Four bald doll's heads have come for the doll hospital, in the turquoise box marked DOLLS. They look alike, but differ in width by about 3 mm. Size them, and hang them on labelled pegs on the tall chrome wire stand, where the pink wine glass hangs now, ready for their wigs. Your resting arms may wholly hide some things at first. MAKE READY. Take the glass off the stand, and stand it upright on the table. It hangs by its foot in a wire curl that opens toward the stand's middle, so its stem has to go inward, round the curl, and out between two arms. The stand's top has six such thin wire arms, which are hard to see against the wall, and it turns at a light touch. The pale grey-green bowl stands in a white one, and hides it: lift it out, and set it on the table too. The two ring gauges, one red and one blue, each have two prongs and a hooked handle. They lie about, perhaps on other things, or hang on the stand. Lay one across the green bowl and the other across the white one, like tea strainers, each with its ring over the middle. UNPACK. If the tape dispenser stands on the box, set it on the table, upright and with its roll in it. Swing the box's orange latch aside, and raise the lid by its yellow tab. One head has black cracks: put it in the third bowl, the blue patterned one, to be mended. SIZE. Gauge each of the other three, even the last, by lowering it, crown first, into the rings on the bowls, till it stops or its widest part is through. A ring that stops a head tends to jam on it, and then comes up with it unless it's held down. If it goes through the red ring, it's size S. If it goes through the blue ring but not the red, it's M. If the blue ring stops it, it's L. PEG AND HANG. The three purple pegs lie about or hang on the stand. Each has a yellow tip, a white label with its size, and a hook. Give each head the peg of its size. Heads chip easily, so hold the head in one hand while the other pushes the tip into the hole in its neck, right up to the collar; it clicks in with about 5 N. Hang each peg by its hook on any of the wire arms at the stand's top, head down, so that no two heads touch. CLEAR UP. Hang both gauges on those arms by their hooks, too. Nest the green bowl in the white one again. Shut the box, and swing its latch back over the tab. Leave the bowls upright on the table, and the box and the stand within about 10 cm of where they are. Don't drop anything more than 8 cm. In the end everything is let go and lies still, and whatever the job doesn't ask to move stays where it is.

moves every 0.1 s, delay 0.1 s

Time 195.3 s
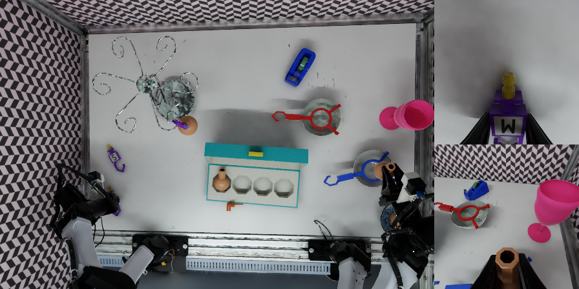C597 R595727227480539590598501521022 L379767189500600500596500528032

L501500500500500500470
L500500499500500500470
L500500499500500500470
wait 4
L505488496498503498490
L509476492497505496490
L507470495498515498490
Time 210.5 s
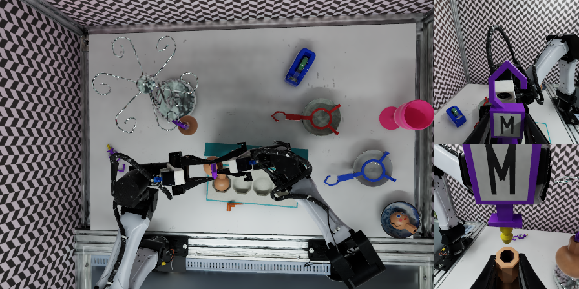C597 R474704226402494481481500598022 L479684227599494510510501401031

hold
hold
hold
hold
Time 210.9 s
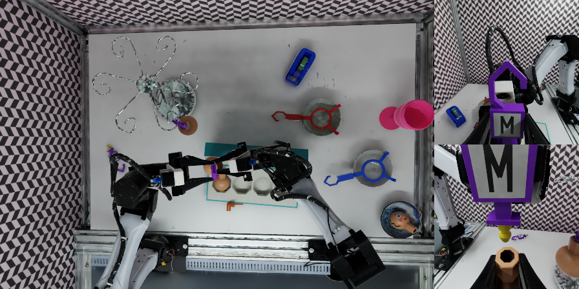C597 R474704226402494481481500598022 L479683227599494510510500401031

hold
hold
L499500499502500497490
L497500497504501495490
L497509499502500495490
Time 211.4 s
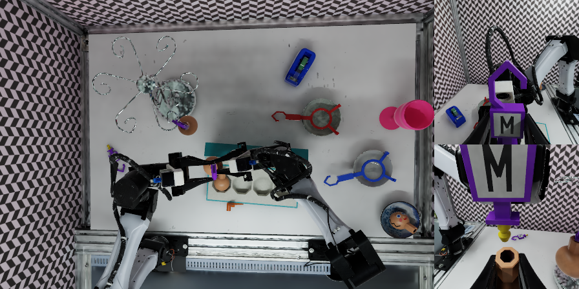C597 R474704226402494481481500598022 L479683226599493510510501400031

L497517504499500496490
L498516506498500498490
L498510506
L498504504
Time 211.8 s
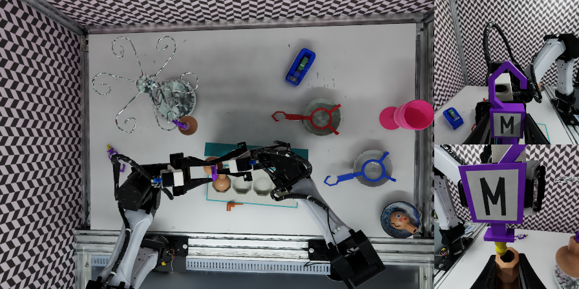C597 R474704226402494481481500598022 L479687226599490509509501400031

L499503503
L499505504
L499505504
L499506504
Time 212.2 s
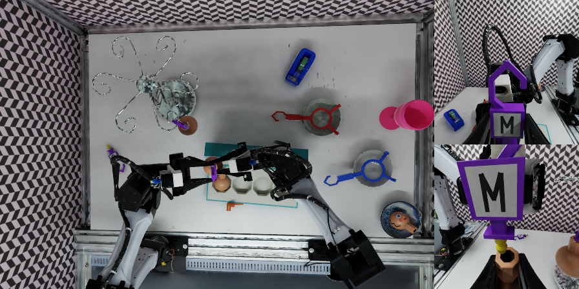C597 R474704226402494481481500598022 L479686226599489509509502400031

L499505503
L499503502
hold
hold
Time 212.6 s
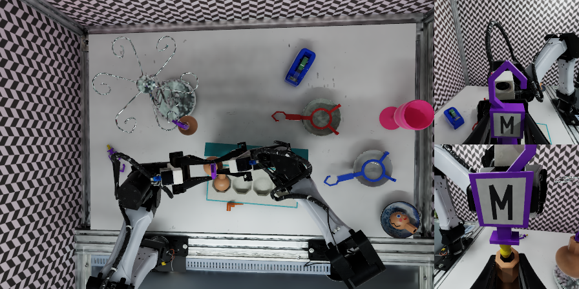C597 R474704226402494481481500598022 L478688227599490509509501400031

hold
hold
hold
L499500501
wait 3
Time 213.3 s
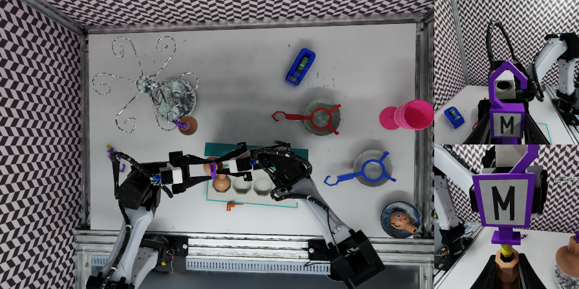C597 R474704226402494481481500598022 L478688227599490509510500400031

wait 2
L499500499
L499501499502500499490
L499504499
L499507499
L499510499499500500490
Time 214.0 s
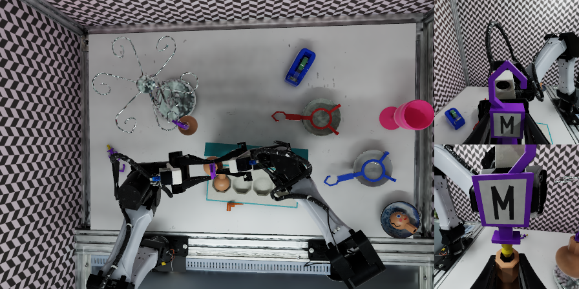C597 R474704226402494481481500598022 L478688227599489509509502400031

L499512498498501501490
R500499500 L500515497495503502490
R500498500 L501518496492505504490
R500497500 L501518496491505504490
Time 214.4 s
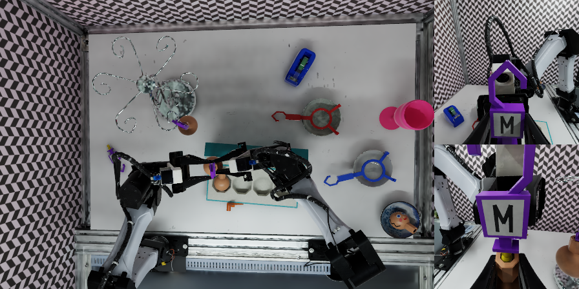C597 R474704226402495481481500598022 L477691227599490509509500400031

R500496500 L501516496492504503490
R500495501 L501514496493504503490
R500494501 L501513496494503502490
R500493501503501502500 L501512496495503502490
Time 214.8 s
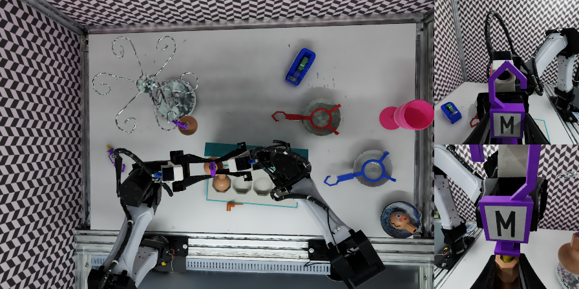C597 R474705226402496481480502598022 L477692227599491509508497400031

R500493501503501502500 L501512495495503502490
R500493501503501502500 L502511496495503502490
R500493501503501502500 L502511496495503502490
R500493501503501502500 L502511496495503502490
R500493501503501502500 L502510496495503502490
R500493502503502502500 L501508496496503502490
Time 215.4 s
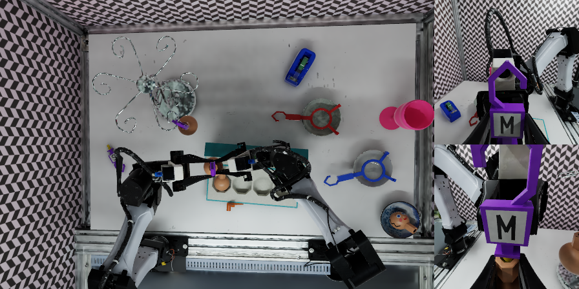C597 R474705226402496480480502598022 L477694227599491509508495400031

R500494502502502502500 L501503497498502501490
R500494502502502502500 L500503497
R500494502502502502500 L501503497
R500494502502502502500 L500502498
R501494502502502502500 L500502498
R501494502502502502500 L501502498
R501494501502501502500 L501502498
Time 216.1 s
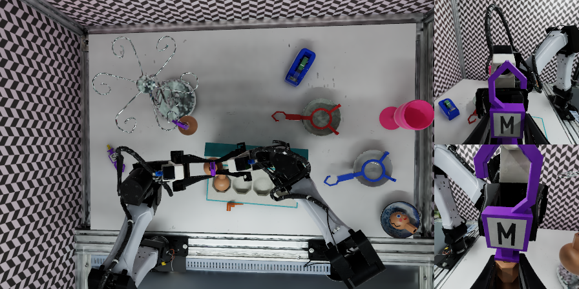C597 R474705226402496480480502598022 L477695227599492508508495400031

R500494500502501502500 L501502498
R500495500 L501502498
R500495500 L501503498
R501496501 L501503498
R501496500 L501504498498502501490
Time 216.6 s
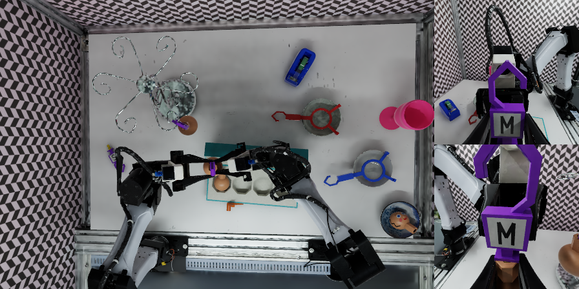C597 R474705226402495481480502598022 L477694227599492508508496400031

R500497500 L501504498497502501490
R500498499 L501505498497502501490
L501506497497502501490
L501506498497502501490
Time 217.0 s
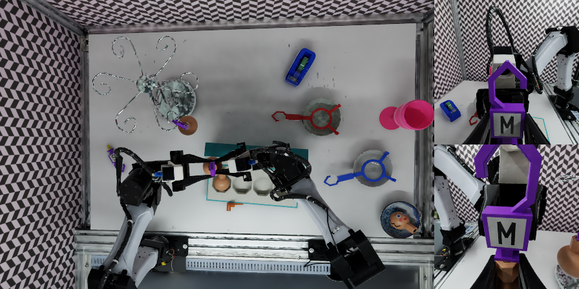C597 R474704226402494481481501598022 L477694227599492508508497400031

L501506498497502501490
L501501499498501501490
R500500500 L500495501500500500490
L500495501
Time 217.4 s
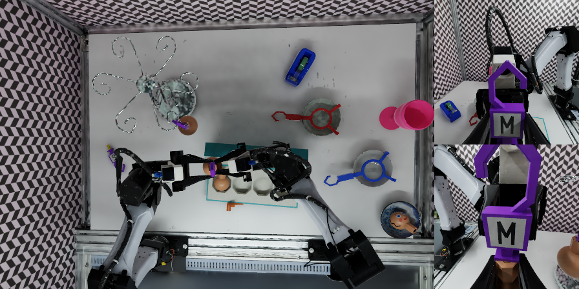C597 R474704226402494481481500598022 L477693227599492508508497400031

L500497501
R500503500 L500498501
R499503500 L500498501
R499503500 L500498501
R499503500 L500498501
R500503500 L500498501
R500503500 L500498501
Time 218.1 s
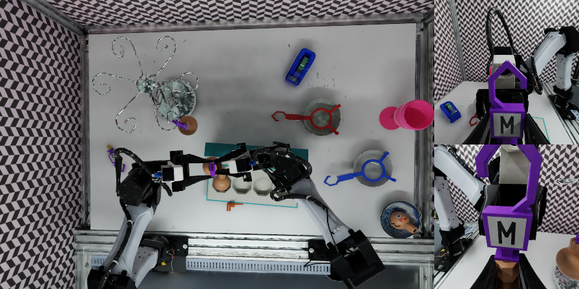C597 R474704226402494481481499598022 L477693227599492507507497400031

R500502500
R500503500
R500502500
R500502499 L500498500
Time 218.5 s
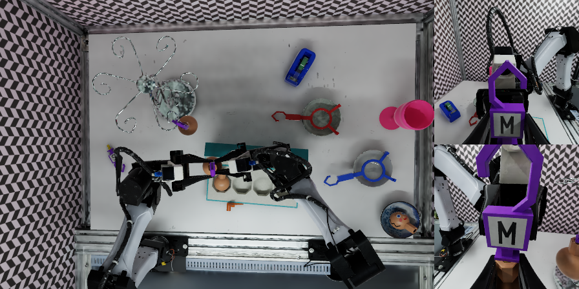C597 R474704226402494481481500598022 L477693227599492508507497400031

R499502499 L500498500
R500501498499499499524 L500498500
R501501496500498500524 L500498500
R511502496499496499515 L500496501
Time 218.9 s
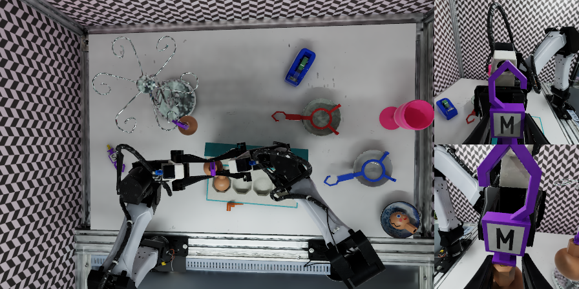C597 R473702227402492483483497598037 L477695226600494506505492400031

R521510493497494497500 L500490504507497498490
R531513494496493496500 L500491504507497498490
R538516495495494495500 L500491503506497498490
R534521498492495494500 L500492503506497498490
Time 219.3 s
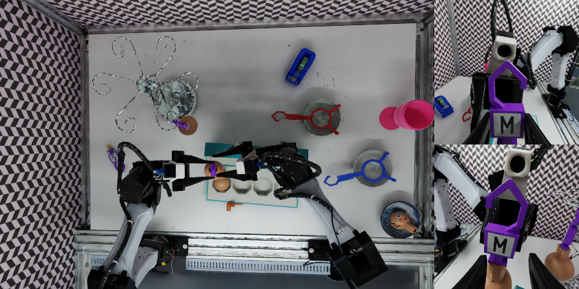C597 R479699228402490484485490598045 L477695226600494505504491401031

R525528498489495493500 L500492503505497498490
R513530494487494492500 L500494503504498499490
R506530491487493492500 L499495502503498499490
R503530489486493492500 L500496502
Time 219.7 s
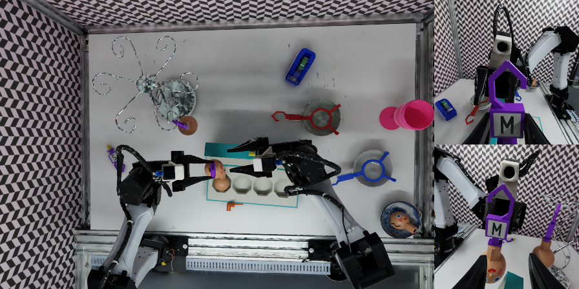C597 R486697231402489486488487598045 L477694227600492507506494400031

R503530489487493492500 L500497501
R502530490486493492500 L500498500
R502529490487493492500
R502525492488494492500
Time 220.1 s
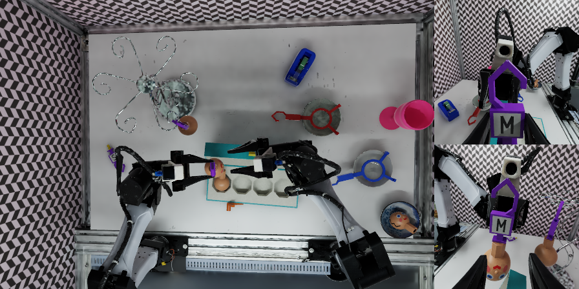C597 R487699230402489485486490599045 L477693227599492508507495400031

R501520495491495494500
R500513498493497496500
R500508500496499498500
R500506501
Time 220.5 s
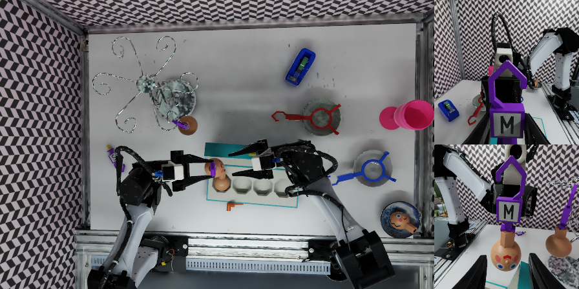C597 R487703228402493481481498598045 L477693227599492508507495400031

R500505502
R500503502
R499502502
R499502502
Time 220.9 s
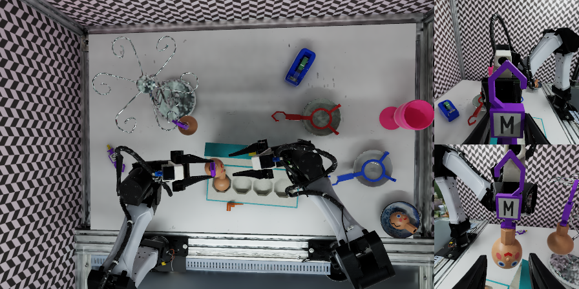C597 R487704228402494481481500598045 L477693227599492508507495400031

R499502502
R499501502
hold
R500498501
R500498501
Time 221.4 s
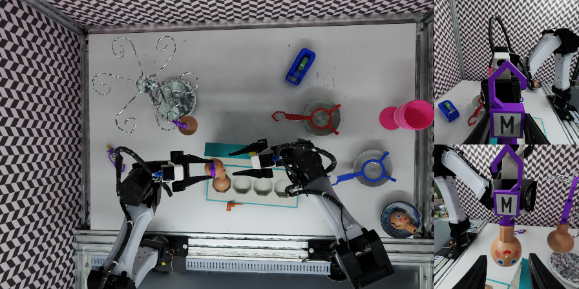C597 R487705228402494481481501598045 L477693227599492507507496400031

R500498501
R500498500
hold
L489497505500493498490
L478495510500486497490
L458495516500476495490
L441498520498468493490
L428502524497461492490
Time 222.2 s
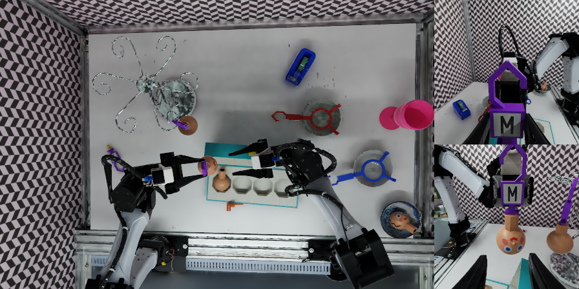C597 R487705228402494481481500598045 L470690229597489521521498402031

L421502526496458490490
L417502526497456490490
L414503526497456490490
L412503525498454490490
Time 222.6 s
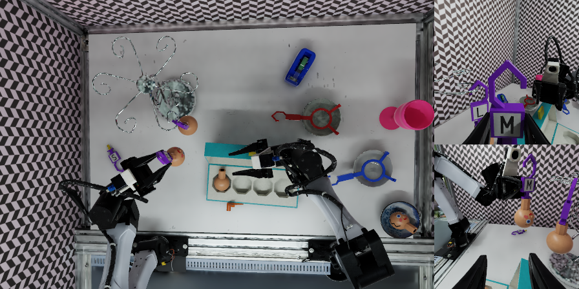C597 R487705228402494481481500598045 L445688235578482560560496420031

L409504524498453490490
L408500524503450492490
L405496525508447495490
L416499534512447500490
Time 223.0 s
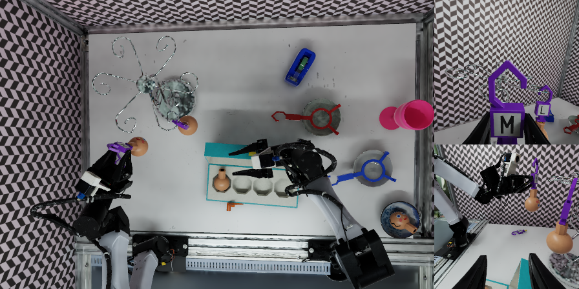C597 R487705228402494481481500598045 L418685241541474588590493456031

L425502544514447503490
L444509554512455505490
L462508555512462507490
L475504550508474506490
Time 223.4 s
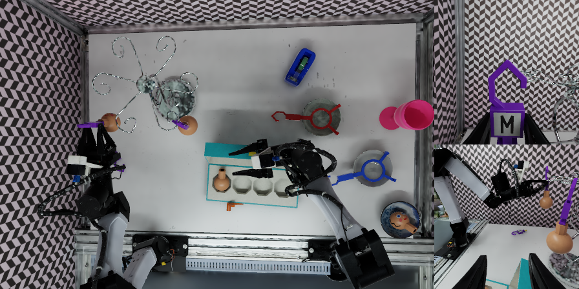C597 R487705228402494481481500598045 L399691257499469595600496499031

L483502546504484504490
L488494537502492502490
L492492534501497501490
L495494528501500500490
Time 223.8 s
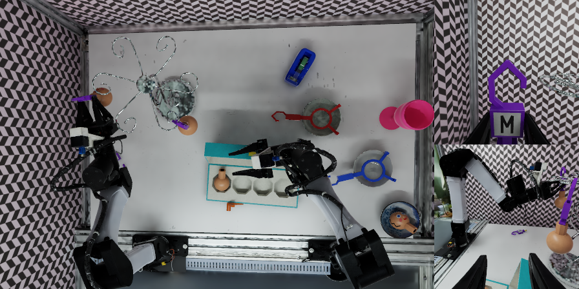C597 R487705228402494481481500598045 L395689272486464592599500515031

L499498525500501500490
L499506517
L500510510
L499513506
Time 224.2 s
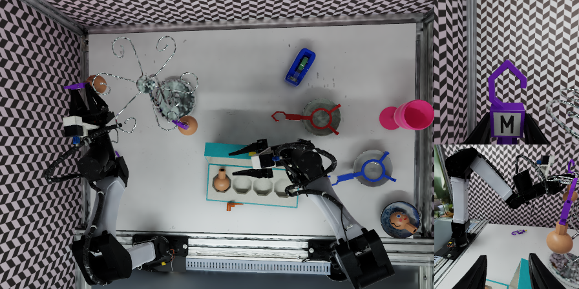C597 R487705228402494481481500598045 L394684278486461591599500515031

L499514506
L499513505
L499513505
L499511505
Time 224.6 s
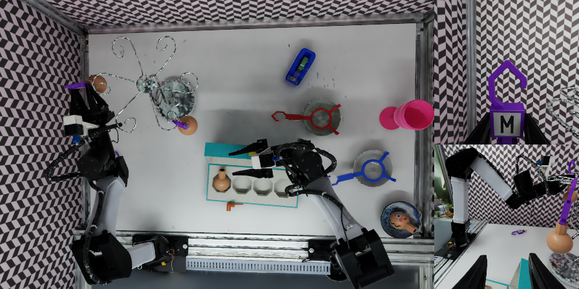C597 R487705228402494481481500598045 L394685279486462592599500515031

L500506503
hold
L501498499
L501498499
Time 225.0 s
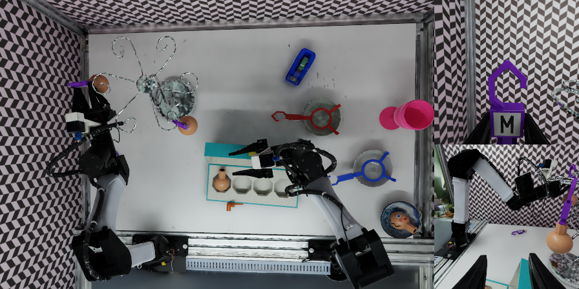C597 R487705228402494481481500598045 L394688280486464592599499515031

L500498499
L500497499
L500498499
hold
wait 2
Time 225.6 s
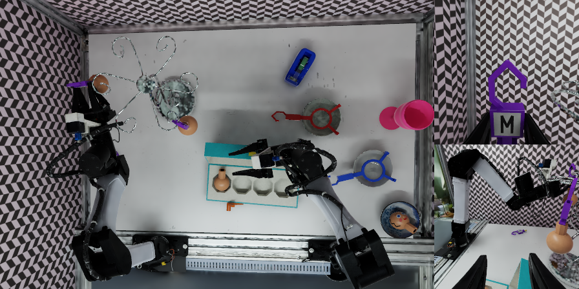C597 R487705228402494481481500598045 L394688279486464592599500515031

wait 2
L504500501500499500490
L507500503500497500490
L513501504500499500490
L517501505500501500490
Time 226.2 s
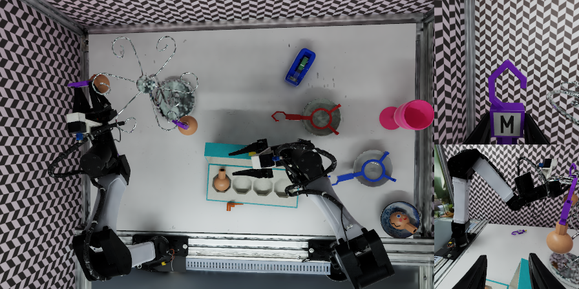C597 R487705228402494481481500598045 L396688280486463592599499515031

L511501504
L505500503
hold
hold
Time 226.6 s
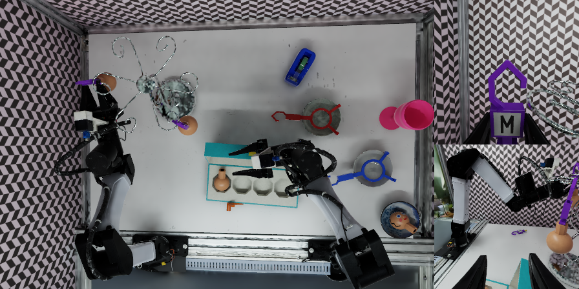C597 R487705228402494481481500598045 L399688281488463592599499513031

hold
hold
hold
hold
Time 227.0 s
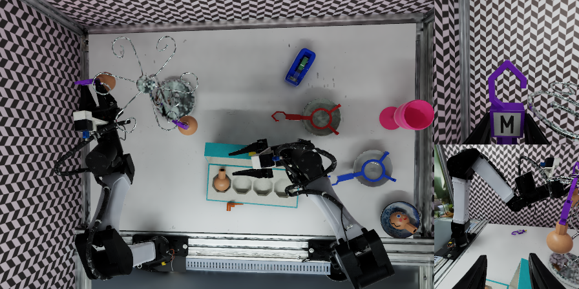C597 R487705228402494481481500598045 L399687281487463592599499514031

hold
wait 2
L502501500500499500490
L504501500500498500490
L507501500
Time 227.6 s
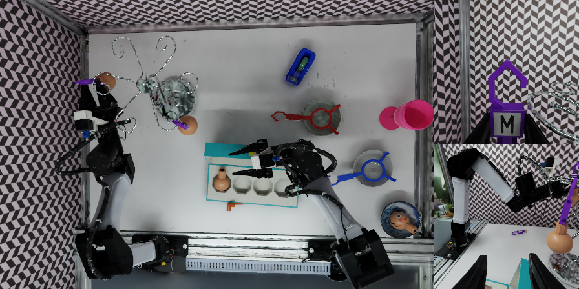C597 R487705228402494481481500598045 L400687281486463592599500515031

L509501500
L509501500501499500490
L509502500
L506507501500500500490
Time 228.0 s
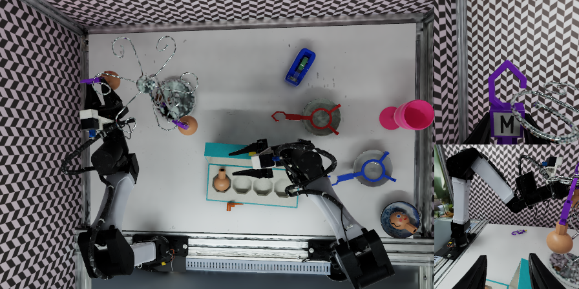C597 R487705228402494481481500598045 L403688282486463592599500515031

L503512502
L500510501
L500508500
L500502498
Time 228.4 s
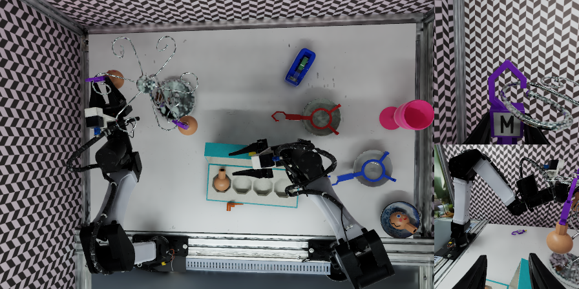C597 R487705228402494481481500598045 L404690283486464592599500515031

L500500497
L500501497
L500501497
L500502498
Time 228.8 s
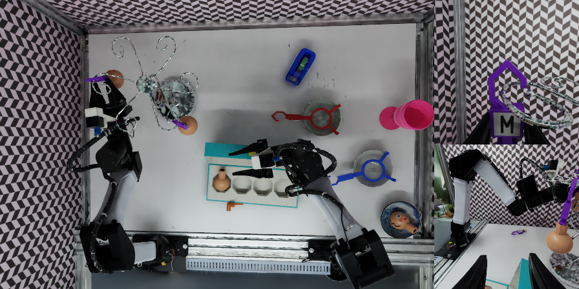C597 R487705228402494481481500598045 L404690283486463592599500515031

L500503498
L500503499
L500503499
hold
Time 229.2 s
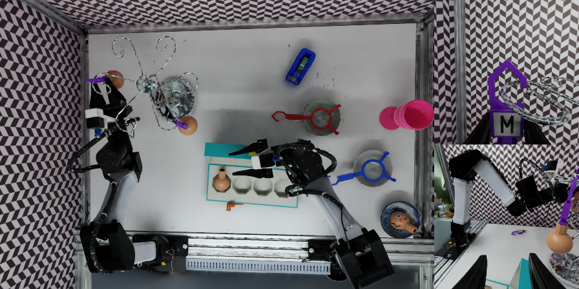C597 R487705228402494481481500598045 L404690282486463592599500515031

hold
hold
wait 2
R490502510489510497494 L500501500
R481504519478521494494 L500502500501501500490
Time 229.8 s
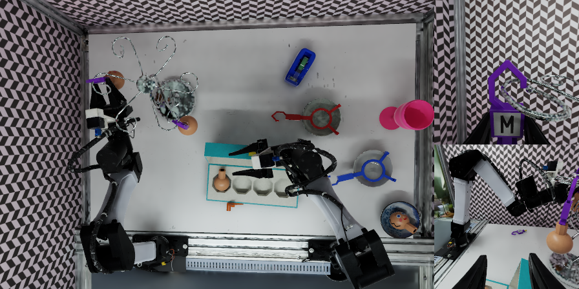C597 R487705229402494482482501598044 L404691282486463592599500515031

R475510516470531488491 L500506500
R472519508466536483494 L500509502
R484533497467541476500 L500511503499500500490
R497546493469544470500 L500510504
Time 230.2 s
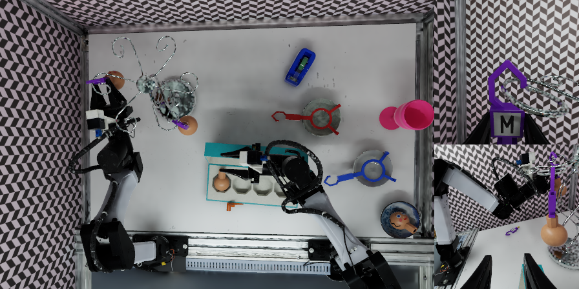C597 R479703229400501508508525597034 L404691282486462591599500515031

R511556491472546467500 L500506502499500500518
R519560491474548466500 L500504502499500500518
R524566490476549466500 L500502500500500500516
R527567490479549466500 L500502500500500500500
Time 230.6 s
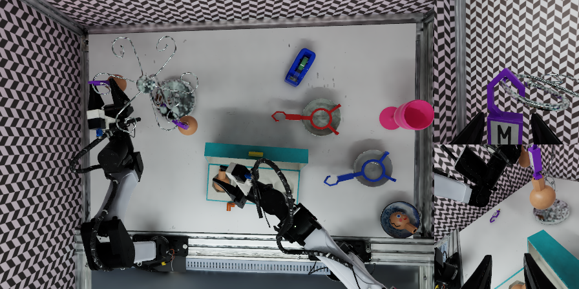C597 R478713221415533540551538577034 L404692282486461591599500515047

R526563492481549467500 L501505489501500500500
R523554495484549469500 L502510479
R518553496486548470500 L504528473492501500500
R517555493486546469500 L506535471486502499500
